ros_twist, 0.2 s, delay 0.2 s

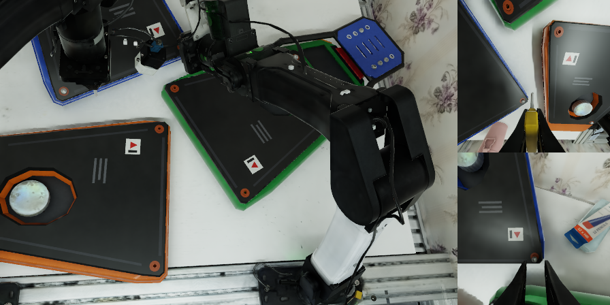R 469 -80 98, 67 35 -65, 45 -89 -1, 28. L 342 88 149, -1 1 -100, -100 -3 1, 12. Camera -11 -5 735, 35 -20 -92, -7 -98 19

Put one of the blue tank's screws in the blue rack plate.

right_twist: {linear: {x: 0.002, y: -0.001, z: -0.004}, angular: {x: 0.00, y: -0.01, z: 0.00}}
right_gripper: {position: 0.028}
left_twist: {linear: {x: 0.002, y: -0.004, z: 0.001}, angular: {x: -0.02, y: 0.01, z: 0.01}}
left_gripper: {position: 0.000}
